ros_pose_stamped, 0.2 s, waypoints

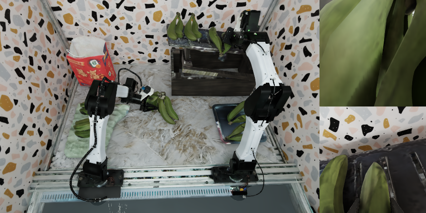R 574 -312 333, 85 5 -53, -14 -94 -32, 35. L 382 43 48, -16 -96 -22, -99 15 6, 60. Camera -179 46 851, 56 -2 -83, -3 -100 0
right_pose: {position: {x: 0.5736, y: -0.3123, z: 0.3326}, orientation: {x: -0.863, y: 0.142, z: -0.472, w: 0.107}}
right_gripper: {position: 0.0351}
left_pose: {position: {x: 0.3821, y: 0.0431, z: 0.0482}, orientation: {x: 0.522, y: -0.579, z: 0.388, w: 0.491}}
left_gripper: {position: 0.0603}

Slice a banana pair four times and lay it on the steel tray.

right_pose: {position: {x: 0.5717, y: -0.2741, z: 0.3260}, orientation: {x: -0.874, y: 0.132, z: -0.451, w: 0.127}}
right_gripper: {position: 0.0287}
left_pose: {position: {x: 0.3816, y: 0.0429, z: 0.0486}, orientation: {x: 0.525, y: -0.576, z: 0.387, w: 0.493}}
left_gripper: {position: 0.0539}
